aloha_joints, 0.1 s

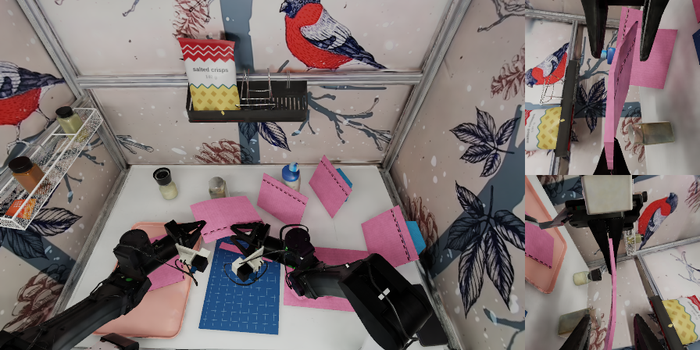R joints 39 98 36 65 -31 -76, 293 40 210, 35 94 4, 19 -11 97, 41. L joints -15 63 21 36 28 87, 314 136 217, 73 -68 -11, -14 1 -99, 2. Camera -86 -64 875, 67 4 -74, 4 -100 -2
[-0.263, 1.104, 0.373, 0.632, 0.492, 1.523, 0.02, 0.684, 1.708, 0.633, 1.126, -0.537, -1.328, 0.43]

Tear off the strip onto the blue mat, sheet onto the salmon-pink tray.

[-0.263, 1.104, 0.373, 0.632, 0.492, 1.523, 0.00, 0.709, 1.743, 0.648, 1.161, -0.509, -1.311, 0.44]
